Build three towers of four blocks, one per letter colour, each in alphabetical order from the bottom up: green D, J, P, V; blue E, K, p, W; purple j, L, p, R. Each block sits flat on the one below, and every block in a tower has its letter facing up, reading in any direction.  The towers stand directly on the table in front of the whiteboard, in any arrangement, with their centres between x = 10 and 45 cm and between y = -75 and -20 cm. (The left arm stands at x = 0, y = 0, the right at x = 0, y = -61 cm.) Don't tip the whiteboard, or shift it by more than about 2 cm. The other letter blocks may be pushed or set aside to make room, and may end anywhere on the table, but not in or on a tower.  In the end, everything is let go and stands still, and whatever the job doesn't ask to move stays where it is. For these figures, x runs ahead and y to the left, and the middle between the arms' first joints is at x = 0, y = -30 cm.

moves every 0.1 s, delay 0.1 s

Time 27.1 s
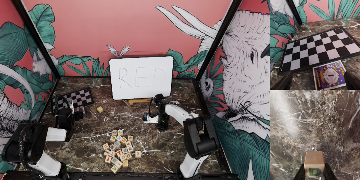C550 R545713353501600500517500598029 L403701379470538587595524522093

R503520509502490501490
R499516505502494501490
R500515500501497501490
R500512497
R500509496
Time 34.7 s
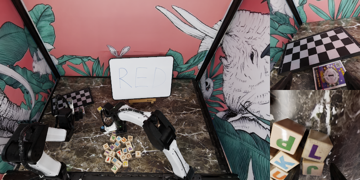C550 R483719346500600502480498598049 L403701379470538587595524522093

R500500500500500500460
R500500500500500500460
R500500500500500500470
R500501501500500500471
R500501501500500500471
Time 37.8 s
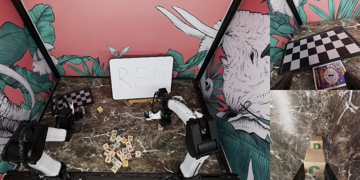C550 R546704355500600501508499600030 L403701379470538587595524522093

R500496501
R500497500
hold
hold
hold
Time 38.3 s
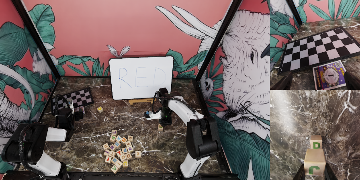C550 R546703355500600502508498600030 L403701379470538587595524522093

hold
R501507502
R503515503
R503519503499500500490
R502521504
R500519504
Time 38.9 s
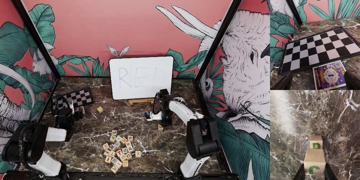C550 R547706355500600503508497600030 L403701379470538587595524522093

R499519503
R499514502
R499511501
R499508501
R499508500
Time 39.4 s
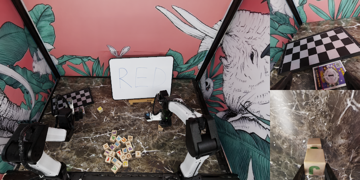C550 R547709356500600504508496600030 L403701379470538587595524522093

R499508499
R500508499
R500507499
R499504499
hold
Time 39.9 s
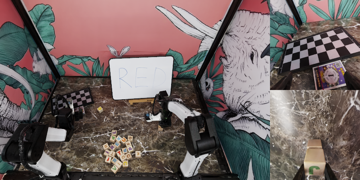C550 R547711356500600502508498600030 L403701379470538587595524522093

hold
hold
R500500500500499501517
R500500500500499501517
R500500500500499501516
hold
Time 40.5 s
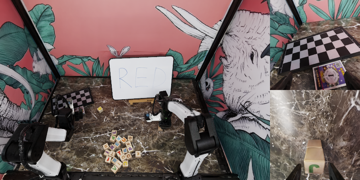C550 R546711356500600502507498600046 L403701379470538587595524522093

hold
hold
R499482500502501501500
R499464500504501501500
R491456499504501501500
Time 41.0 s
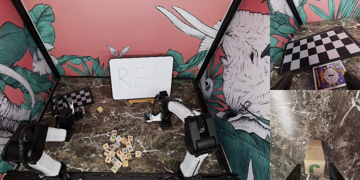C550 R547710355500600500507500600046 L403701379470538587595524522093

R481451500505502501500
R459474493501504500500
R441498485496506498500
R427509481496509498500
R422511484498512499500
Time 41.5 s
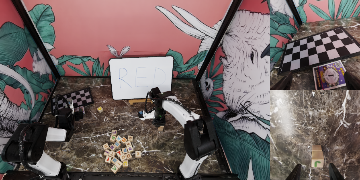C550 R530704352500600501505499600046 L403701379470538587595524522093

R420506487503515502500
R417502491506516505500
R415503493507516507500
R413505494507516508500
R412506493506516508500
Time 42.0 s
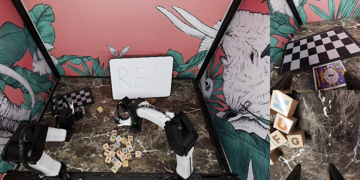C550 R498709345498600503513497599046 L403701379470538587595524522093

R411506492505516508500
R417502493504515508500
R424500493502514507500
R443493495502512506500
R457488497502510505500
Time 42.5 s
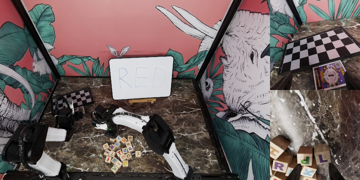C550 R466712341490599508524495597046 L403701379470538587595524522093

R479489497501507502500
R489491499501505501500
R496495499500504500500
R497497499500503500500
R495497500
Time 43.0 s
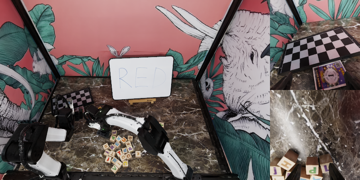C550 R462710340490599508528495596046 L403701379470538587595524522093

R494497501
R495497500
R496498500
R498499499
hold
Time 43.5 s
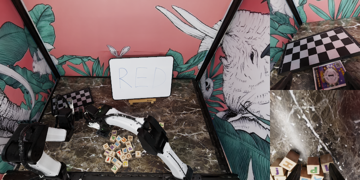C550 R461709340489599508530496595046 L403701379470538587595524522093

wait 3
R500510500500500498500
R500520499499500496500
R501524499498500495500
R502524500498500495500
R505518502498501496500
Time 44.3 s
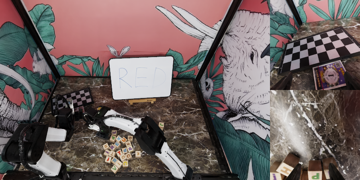C550 R462716339494600505530497595046 L403701379470538587595524522093

R508512503499501497500
R512499503
R516489501500501500500
R519490499500501499500
R520488499500501499500
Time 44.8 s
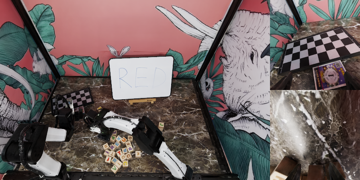C550 R466720337499600503530498595046 L403701379470538587595524522093

R513490500500500500500
R509497499500499499500
R506498500
R505497501
R505496501
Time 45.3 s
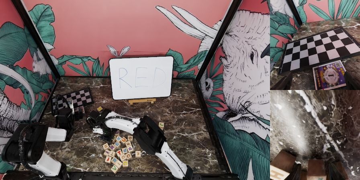C550 R467720337500600502530498595046 L403701379470538587595524522093

R505496501
R505496501
R504495501
R502493502
R500492503
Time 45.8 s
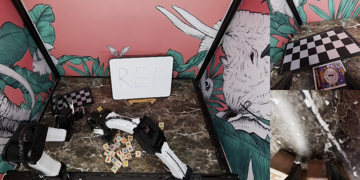C550 R469721336501600501530498595046 L403701379470538587595524522093

R499492503
R499495502
hold
hold
hold
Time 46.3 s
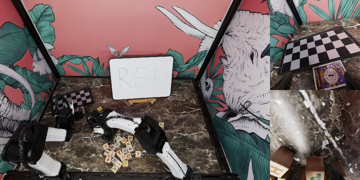C550 R469719337500600502530498595046 L403701379470538587595524522093

R499500500500500500460
R500500500500500500460
R500500500500500500472
R500501500500500500472
R500501500500500500472
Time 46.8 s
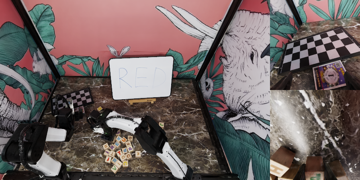C550 R468719337500600503530498595029 L403701379470538587595524522093

R500490499499500499490
R501479499
R503461500
R506449501500500500490
R524454504500498500490
R541462507501497500490
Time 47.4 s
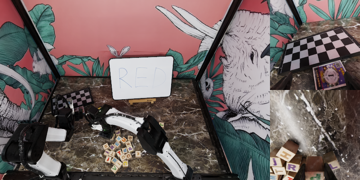C550 R470705339497600504529497596029 L403701379470538587595524522093

R563476511500495499490
R575488514499493498490
R577496517499491498490
R573499519500489499490
R570499519501487500490
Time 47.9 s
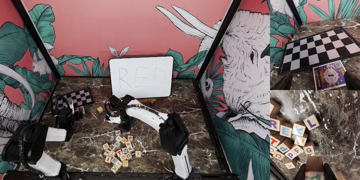C550 R501698346500600502526498597029 L403701379470538587595524522093

R570498519501486500490
R571497519500486500490
R571497518500486500490
R565499515499486499490
R558501511498486499490
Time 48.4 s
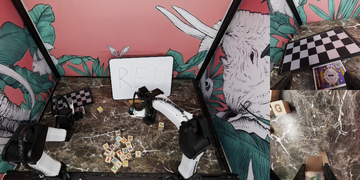C550 R529696354499600504519496598029 L403701379470538587595524522093

R541502506498487499490
R530504501497489499490
R515504497497491499490
R506504495497493500490
R502504493497496500490
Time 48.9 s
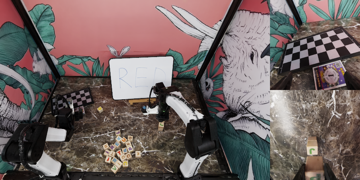C550 R541695358500600504509496600029 L403701379470538587595524522093

R501504493497498500490
R501504493497499500490
R501504493497499500490
R501503494
R500502496
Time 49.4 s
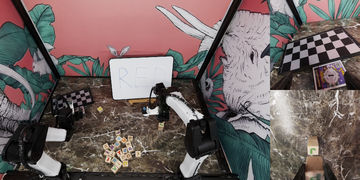C550 R541696357500600503507497600029 L403701379470538587595524522093

R500501497
hold
hold
hold
hold
